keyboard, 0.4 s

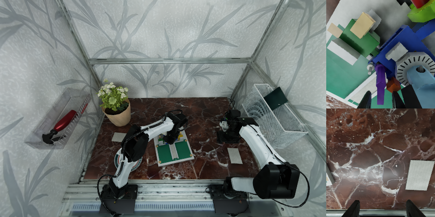R 359 749 369, 0 99 13, 100 0 0, 60. L 47 829 409, 0 100 1, 58 -1 82, 27. Camera 902, 0 77 64, 100 1 0

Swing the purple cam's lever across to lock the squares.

L> f1 x27
